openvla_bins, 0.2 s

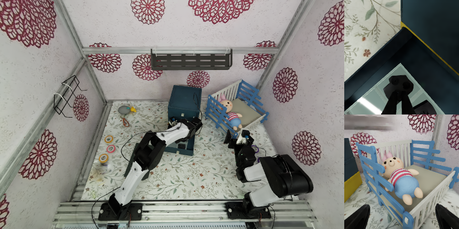R 368 105 874, 14 -74 66, 99 12 -8, 94. L 26 134 983, -32 18 93, 83 -43 37, 6. Camera 882, 0 -64 -77

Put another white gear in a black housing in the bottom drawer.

128 128 128 128 128 128 255 128 128 128 128 128 128 0
